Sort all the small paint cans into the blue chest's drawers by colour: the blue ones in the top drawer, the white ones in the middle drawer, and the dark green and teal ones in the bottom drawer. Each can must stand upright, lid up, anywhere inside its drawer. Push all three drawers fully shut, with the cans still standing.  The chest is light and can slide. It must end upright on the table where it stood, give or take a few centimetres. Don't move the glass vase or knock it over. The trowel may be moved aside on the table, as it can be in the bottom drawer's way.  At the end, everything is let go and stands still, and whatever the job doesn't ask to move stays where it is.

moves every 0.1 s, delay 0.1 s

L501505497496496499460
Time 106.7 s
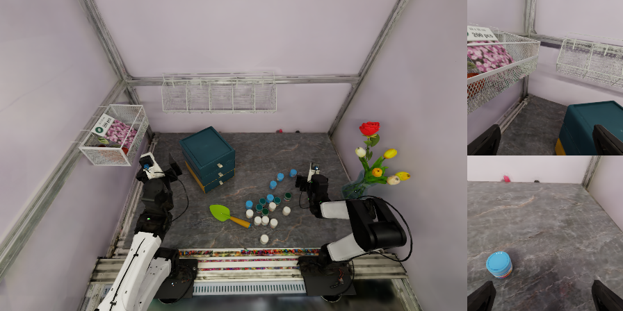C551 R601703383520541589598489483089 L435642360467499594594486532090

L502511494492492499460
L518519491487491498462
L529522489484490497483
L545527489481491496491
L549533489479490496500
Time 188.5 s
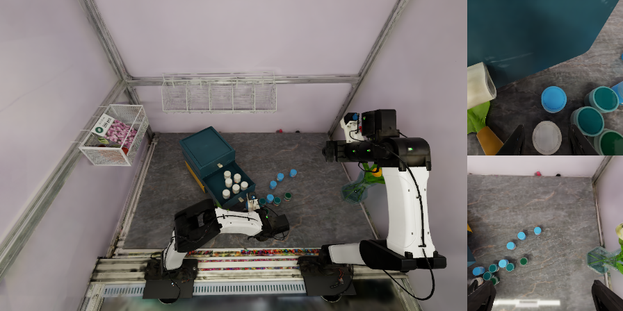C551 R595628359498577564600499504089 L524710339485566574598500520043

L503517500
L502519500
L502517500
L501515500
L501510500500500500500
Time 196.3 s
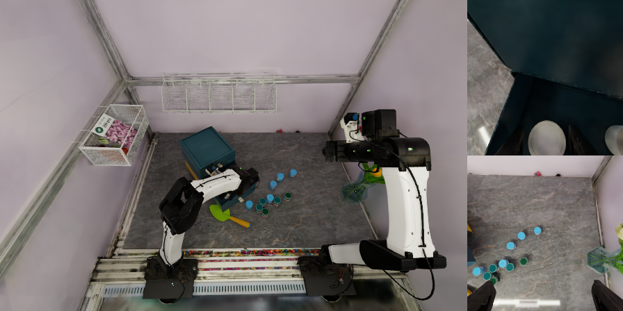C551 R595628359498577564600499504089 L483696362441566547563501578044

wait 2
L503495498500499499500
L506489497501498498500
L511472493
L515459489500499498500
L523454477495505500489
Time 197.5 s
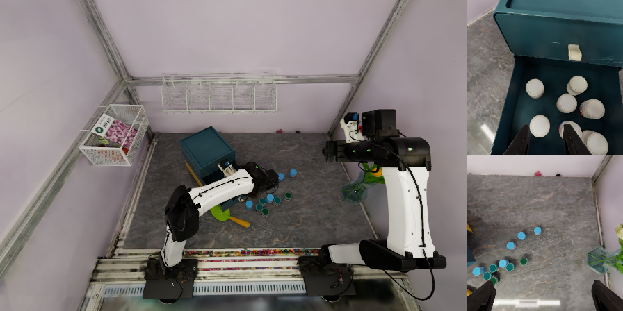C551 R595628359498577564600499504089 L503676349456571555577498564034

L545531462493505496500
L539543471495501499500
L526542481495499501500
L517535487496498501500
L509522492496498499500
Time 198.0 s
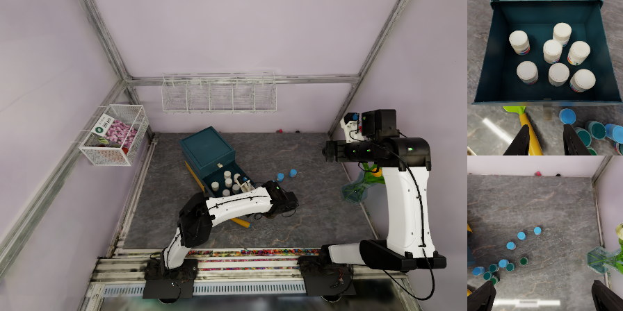C551 R595628359498577564600499504089 L516684340460573556581500558034

L505516493496498500500
L504515493496499500500
L503515493496499501500
L504515493496499501500
L503515493496499501500
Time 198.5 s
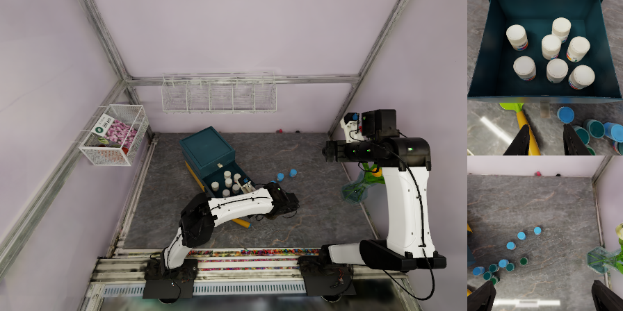C551 R595628359498577564600499504089 L517685340460573556581499559034

L503513494496499501500
L502509496
L501504498
hold
hold
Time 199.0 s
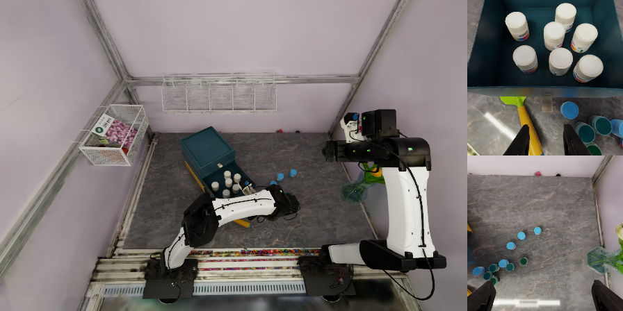C551 R595628359498577564600499503089 L517689338459575552580502560034

hold
hold
L501504506501501499500
L502510512502502497500
L497517519502503498500
L493520525502503498500
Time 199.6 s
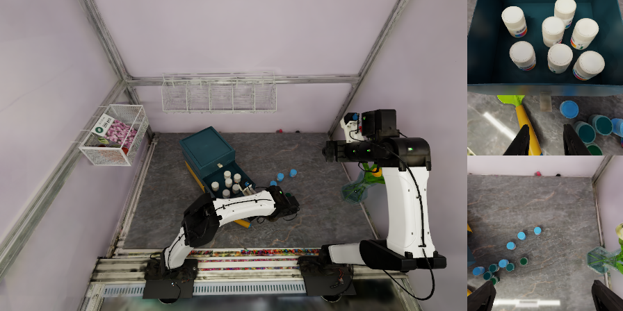C551 R595628359498577564600499503089 L518692338460575552581502559034

L486511534503502498500
L483500538505502498500
L481487542511503500500
L480477545517503503500
L475473553524503508500
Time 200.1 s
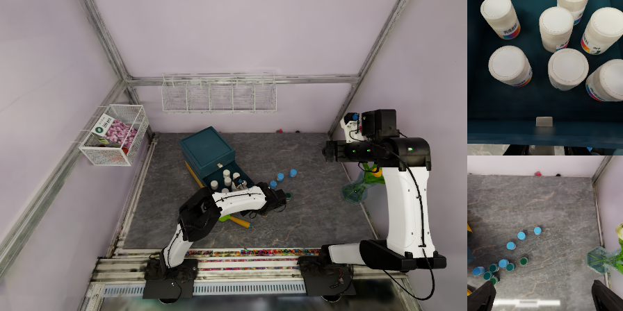C551 R595628359498577564600499503089 L511701347458575551581505559034

L471470560529503512500
L468468562531502514500
L468466562532502515500
L471467555529501513500
L473468547525501511500
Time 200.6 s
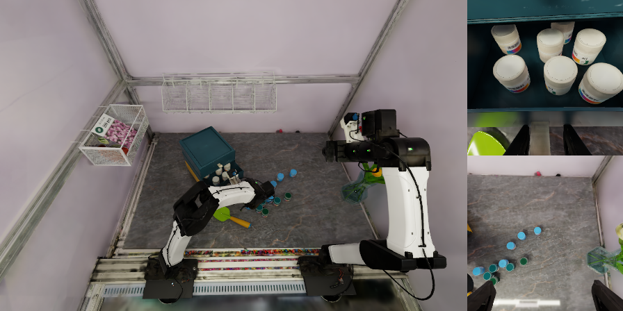C551 R595628359498577564600499503089 L499701365450555567581504558034

L479470538518500507500
L482472531513500503500
L484473525510499501500
L483475519509498501500
L487475514508498501500
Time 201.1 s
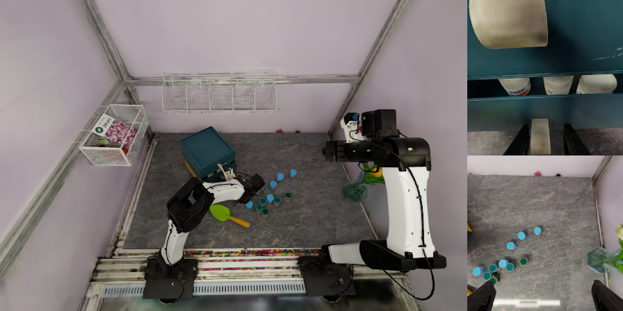C551 R595628359498577564600499503089 L491700375447544573582505557034

L491476511508498500500
L493477508508498500500
L493477507508498500500
L493477507508498500500
L493477507507498500500
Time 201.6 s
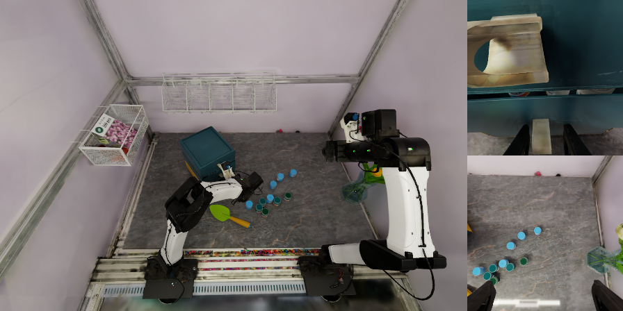C551 R595628359498577564600499503089 L490699376447543573582506557034

L494479506507498500500
L495486504505498500500
L498494502
L498497501
L498497501
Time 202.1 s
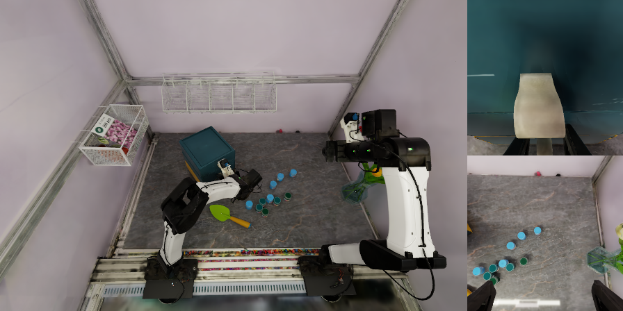C551 R595628359498577564600499503089 L489695378446540574582502558034

L498498501
L498498501
L499498501
R496504502 L501494496503498498500
R492508504501499500500 L504491491505496496500
R479522504499496500465 L514482479503498497500
R468531503498493501465 L525475467500501498500
R456540501497491501480 L535468457492512502500
R450545501497490501500 L537465450485522506500
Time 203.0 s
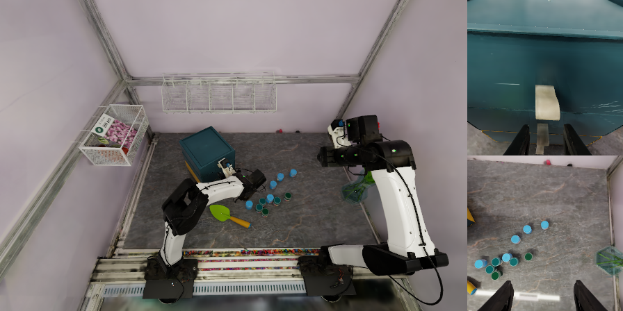C551 R588638359494581559599500511055 L493687374446535576580495559034

R446548501496489500500 L526455459484534503500
R445549502496488500500 L519446470484543497500
R445548502496488499500 L505449479486550498500
R444551502496488499500 L504454487488556502500
R443554502495487498500 L498479490492554506500
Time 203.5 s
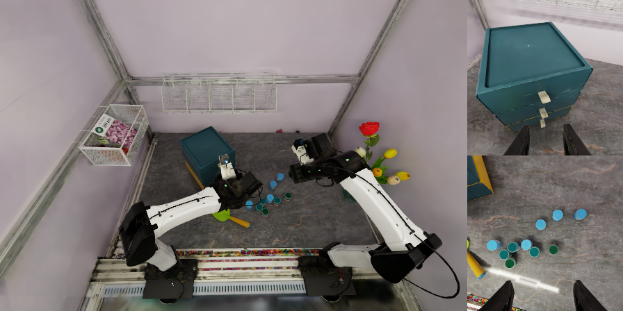C551 R565660355484587547595500533055 L493662361477541588596497526034

R443556501495487498500 L496498490495552508500
R442555501496486498500 L486516484493547506500
R441555500497486499500 L478520479490543503500
R442555498497486499500 L479513479489535499500
R444556496496486498500 L484510479489529498500
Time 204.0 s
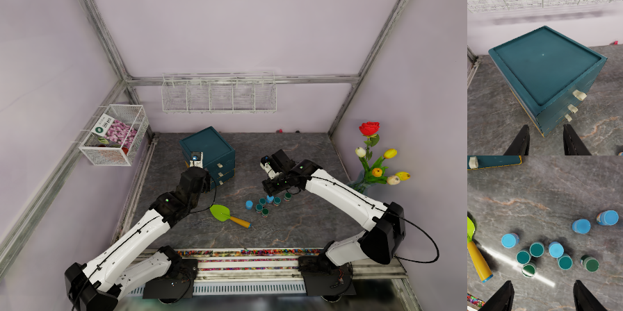C551 R543684352481592534585499552055 L470657358505545589600504493034

R452550495496487498500 L499510484490524498500
R459545494496489498500 L506509488492519497500
R473533494497492498500 L516506493494516496500
R483525494497494498500 L521501497496514495500
R491514496498496499500 L523499499498513494500
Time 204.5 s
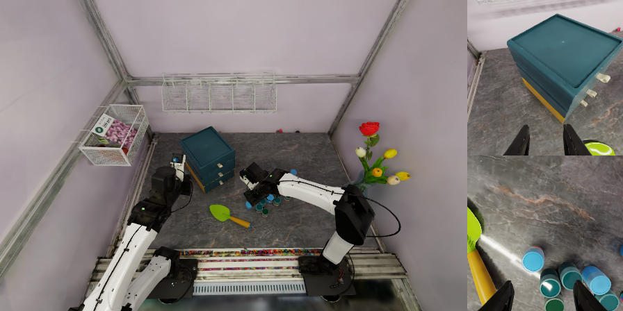C551 R527702350481595526578499563055 L458658354510551586599506486034

R496508496499497499500 L523497499499512494500
R497505496 L522496499499511494500
R498505496 L522497500499511494500
R499506495 L522497500499511494500
R499506495 L522497500499511494500
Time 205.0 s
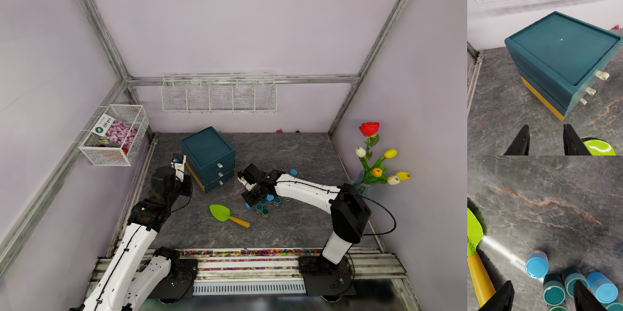C551 R526704350480595526577499564055 L459659354511551585599506484034

R500505496 L521496500499510494500
R501505497 L517495500500509495500
R501504498 L513497499500507496500
R501502498 L510498499500505497500
R501501498 L506499499500503498500
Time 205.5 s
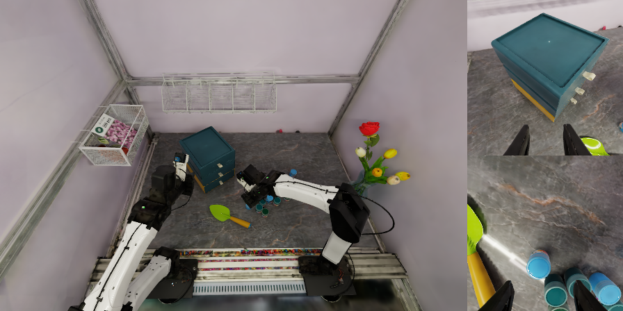C551 R525705350481595525576498566055 L462658354519552584597502477034

L503499500
hold
L499498501
L498498501
L499498501
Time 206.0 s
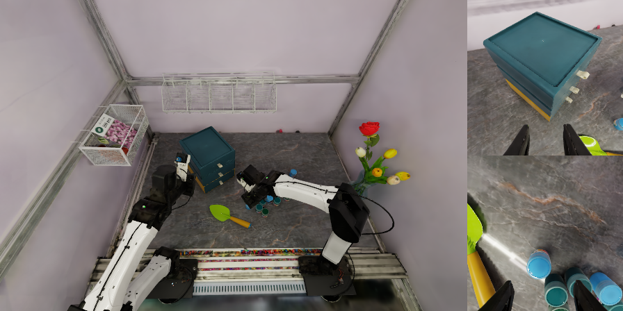C551 R525705349481595524575498566055 L464659354522552583597500475034

L499498501
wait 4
R496506501500501501500
R492512502501501502500
R492517501
R492521501500501501500
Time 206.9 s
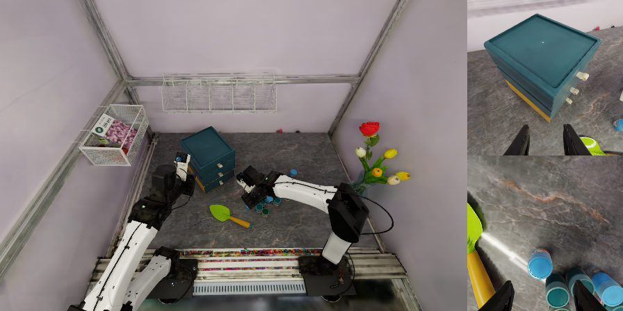C551 R525707349481595524575498566055 L464658354522551583597500475034

R494514502
R495507503
R496501504
R496500504
R495499504
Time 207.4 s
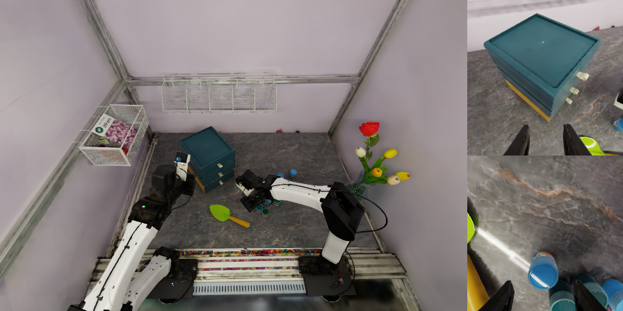C551 R525712348482596523575498566055 L464658354522551583597500475034

R496499503
R494503505
R493506506502501503500
R494514504
R497520503
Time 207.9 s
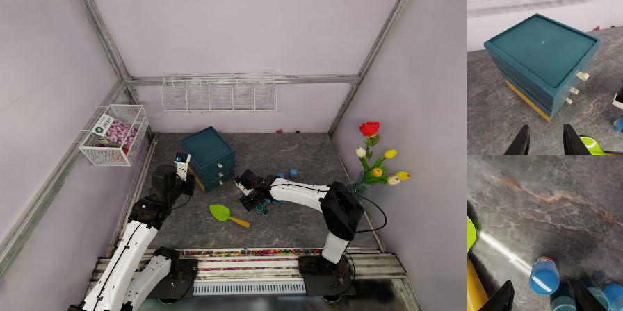C551 R524712349480595524575499566055 L464658354522551583597500475034

R499520501500500500500
R499517501
R498509502
R499504501500500500500
R499502501
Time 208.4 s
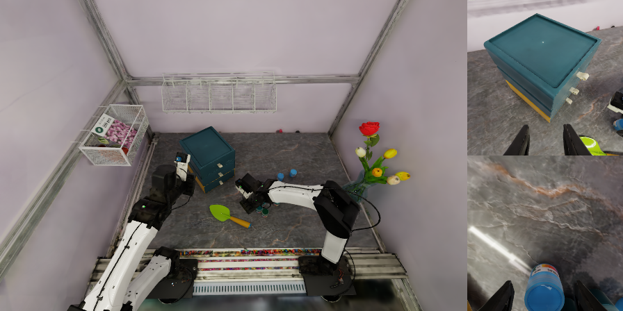C551 R524718348481595524575499566055 L464658354522551583597500475034

R499502501
R499502501
R499501501
hold
R499499502
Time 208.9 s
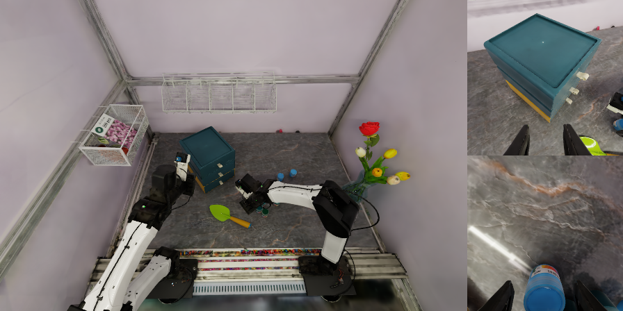C551 R524719348481595523575499566055 L464658354522551583597500475034

R498499502501500501472
R498498502501500501472
R498498502501500501484
R499498502501500500494
R499498502501500500495
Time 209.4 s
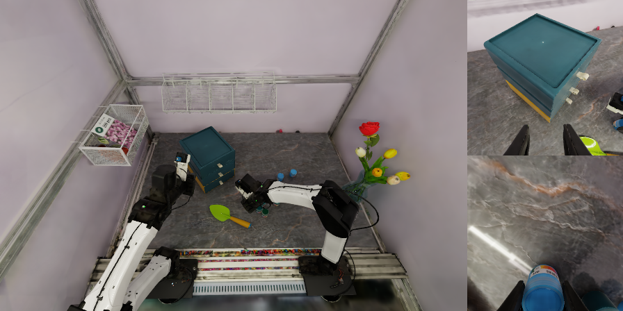C551 R524719348481595523575499566032 L464658354522551583597500475034

R499498501501500500495
R499492501500500501504
R499485501
R498468500
R499454499
R502449493
R506450486
R519461468
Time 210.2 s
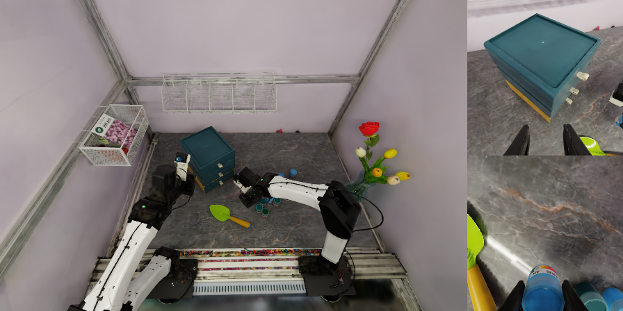C551 R521708350479595524575500566032 L464658354522551583597500475034

R529471455499500498500
R541487444499501499500
R549502440500503498500
R549516448500504498500
R542521459501505498500
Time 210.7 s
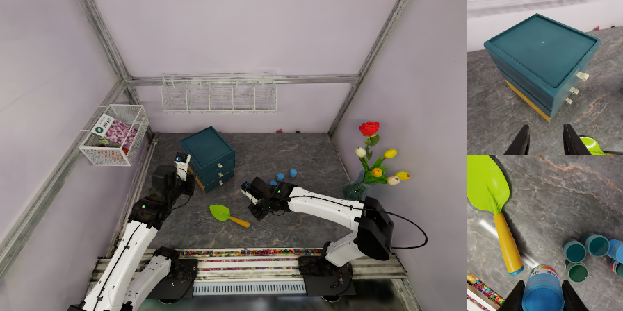C551 R532701331478595523573501568032 L464658354522551583597500475034

R530519475501504499500
R520515485502503499500
R511507495502502500500
R506502499503502500500
R504499502503502501500
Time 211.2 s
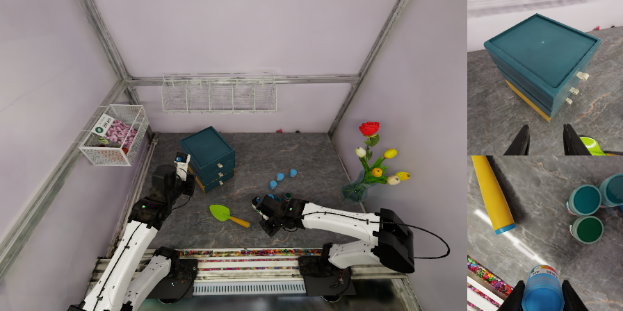C551 R541707321481596521574500567032 L464658354522551583597500475034

R504499502503502501500
R505499501503502500500
R506499501
R505499501
R504500501
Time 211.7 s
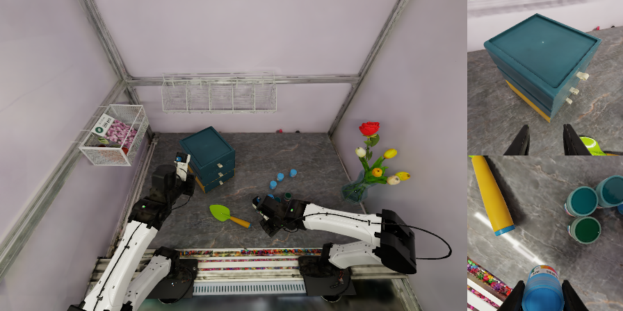C551 R541707321480595523575500566032 L464658354522551583597500475034

R503501500
R502501500
hold
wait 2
R496505501500499502500 L505494498502509500500
R493511503501499504500 L510488497503519500500
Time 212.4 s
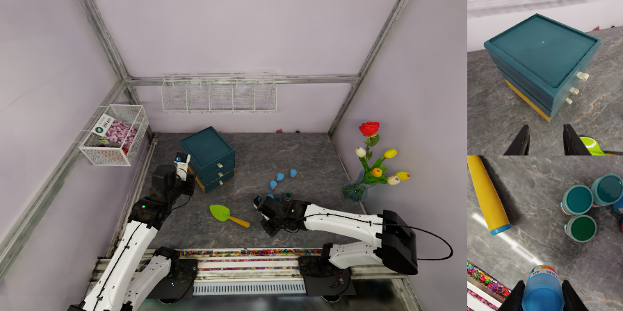C551 R542707321481595524576499565032 L464658354522551583597500474034

R493521503501499503500 L496473497505526502500
R493528503501499503500 L482461495506530503500
R495528501500499501500 L470465491502525501500
R498526500499499500500 L471480485496522499500
R497515501 L483497483492517496500
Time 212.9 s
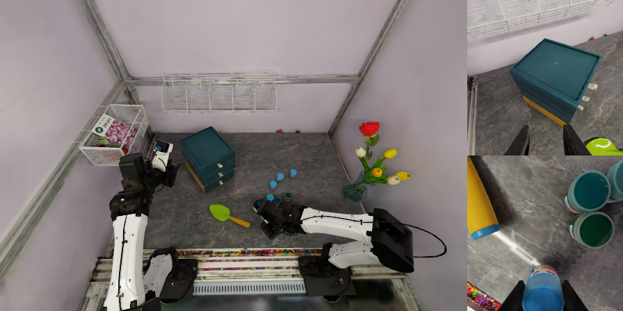C551 R543716321481595525576499565032 L450643357530545584593507464034

R497508501499500500500 L491503485491511495500
R497504500 L503506488493508495500
R498504500 L508503489496506496500
R498504500 L508503492498505496500
R498504500 L507504493498504496500
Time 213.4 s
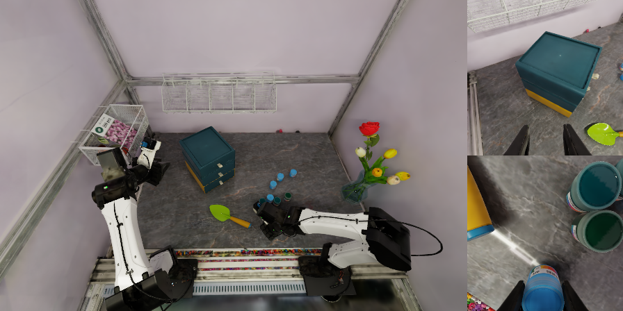C551 R543718321480595525576499565032 L443642356535551579591503458034

R498503500 L507504494498504497500
R498503500 L507504495498504497500
R498502500499499500517 L507504495498503497500
R498501501499499501517 L505503496498503497500
R498499500500499501511 L504503497499502498500
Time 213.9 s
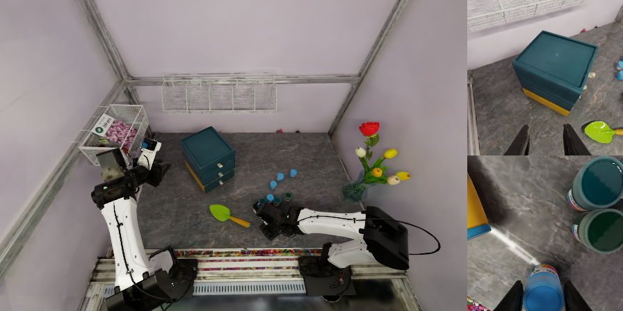C551 R543719321481595524576498565042 L444642355538551578590501456034

R498500500 L502502498
L501502499
hold
R498491501
R496482502501500502500 L499502500
